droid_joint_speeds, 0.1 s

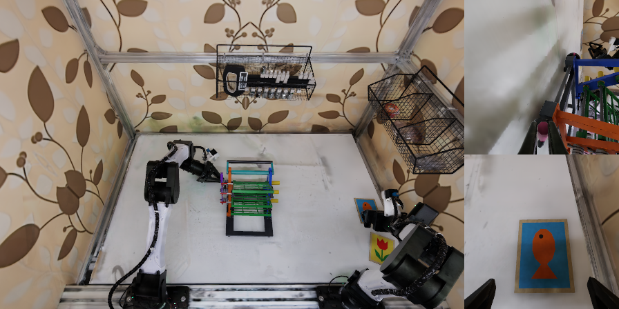R joints -48 79 31 -6 -29 -34, 265 -474 56, 69 -5 -72, -8 -100 -2, 93. L joints -6 153 124 -78 63 26, 440 116 36, -21 -87 -44, -24 -39 89, 11. Camera -130 63 898, 63 0 -77, 0 -100 0

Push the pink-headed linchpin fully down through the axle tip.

[0.00, 0.00, 0.00, 0.00, 0.00, 0.00, 0.00, 0.01, -0.05, -0.13, 0.10, 0.01, -0.04, 1.00]
